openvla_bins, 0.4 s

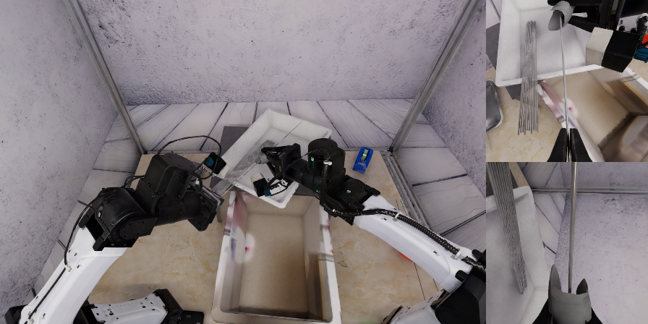R 64 -21 707, -67 -39 63, -18 -74 -64, 22. L -58 90 614, 54 4 84, 72 49 -49, 2. Camera 883, -4 -68 -74

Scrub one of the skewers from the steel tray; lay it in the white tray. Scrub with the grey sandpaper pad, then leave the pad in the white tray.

119 135 121 129 132 129 48 128 128 128 128 128 128 0
